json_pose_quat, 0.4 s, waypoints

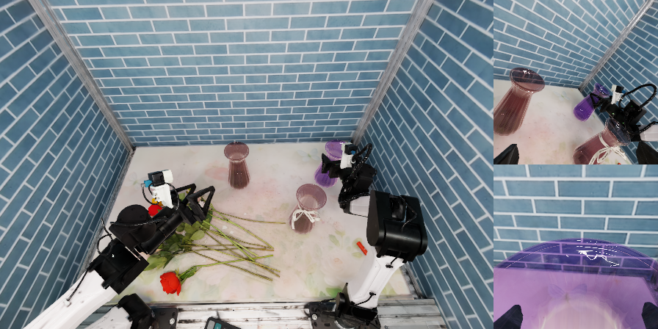R 521 -382 171, 99 9 -9, 9 -100 2, 93. L 269 103 338, 79 -62 -5, -49 -67 55, 93. Camera -60 -25 846, 63 0 -78, -2 -100 -2
{"right": {"position": [0.521, -0.382, 0.171], "rotation": [0.025, -0.736, -0.039, -0.676], "gripper": 0.093}, "left": {"position": [0.269, 0.103, 0.338], "rotation": [0.404, 0.724, -0.028, 0.558], "gripper": 0.093}}

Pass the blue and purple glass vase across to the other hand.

{"right": {"position": [0.527, -0.382, 0.166], "rotation": [0.022, -0.741, -0.027, -0.671]}}
